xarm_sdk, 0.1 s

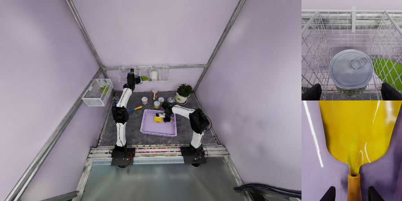R 294 -96 31, 0 16 -99, 99 -15 -2, 46. L 653 222 322, 96 -1 -30, -1 -100 0, 79. Camera -121 59 877, 63 -1 -77, -2 -100 -1
right.set_servo_cartesian([294.3, -96.1, 30.9, -178.8, -9.0, 81.4])
right.set_gripper_position(439)
left.set_servo_cartesian([653.5, 222.4, 322.3, 179.5, -72.8, -0.2])
left.set_gripper_position(759)

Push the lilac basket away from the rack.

right.set_servo_cartesian([286.9, -72.3, 74.5, -179.8, -9.3, 81.7])
right.set_gripper_position(443)
left.set_servo_cartesian([621.0, 222.5, 348.3, 179.6, -74.2, -0.4])
left.set_gripper_position(752)
